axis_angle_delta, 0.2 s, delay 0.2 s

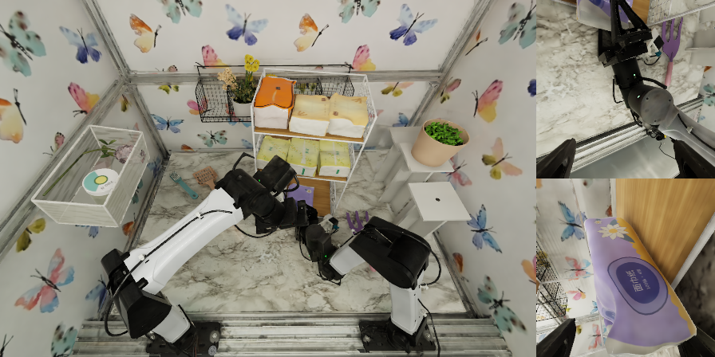R 380 -59 55, 95 20 -22, -23 0 -97, 89. L 237 4 236, 9 -47 -88, -5 -88 47, 89. Camera -51 62 797, 63 0 -78, -1 -100 0

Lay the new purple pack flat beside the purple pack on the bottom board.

right position: -0.5 -0.2 -0.9; rotation: -0.91 -0.28 -0.29 1.7; gripper: 8.9
left position: 0.0 0.0 0.0
